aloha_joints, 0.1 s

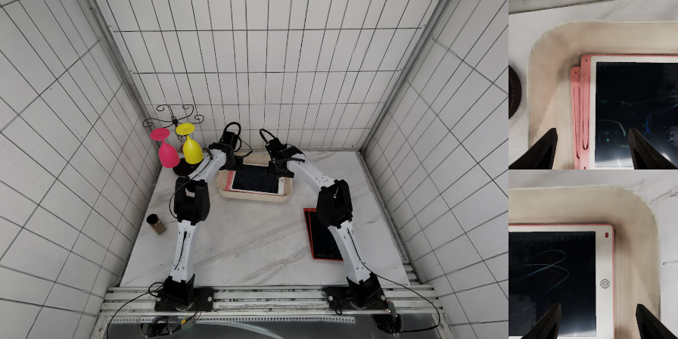R joints 29 141 132 -59 16 34, 514 -73 93, 43 -7 -90, -15 -99 0, 70. L joints -16 138 124 -51 -4 -10, 553 161 92, 43 -6 -90, -12 -99 1, 66. Camera -119 51 892, 63 0 -77, -1 -100 -1
[-0.276, 2.402, 2.172, -0.896, -0.078, -0.168, 0.71, 0.501, 2.468, 2.300, -1.033, 0.277, 0.601, 0.76]

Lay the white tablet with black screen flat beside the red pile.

[-0.271, 2.460, 2.130, -0.815, -0.080, -0.172, 0.71, 0.481, 2.507, 2.224, -0.916, 0.247, 0.580, 0.76]
